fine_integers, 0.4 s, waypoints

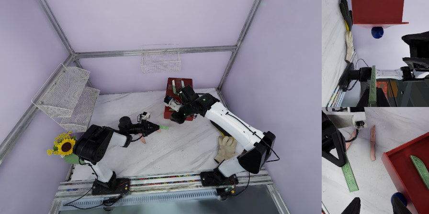R 283 -70 252, 33 43 -84, 80 -60 0, 39. L 262 29 178, -1 -100 1, 2 1 100, 6. Camera -126 19 847, 63 -3 -78, -7 -100 -2
28337,-6955,25203,-24966,-12508,-7389,3948,26178,2897,17836,15650,92,-278,632

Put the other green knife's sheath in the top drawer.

24381,-5435,21806,-22094,-16382,-6096,4024,26192,2874,17821,15652,113,-298,0
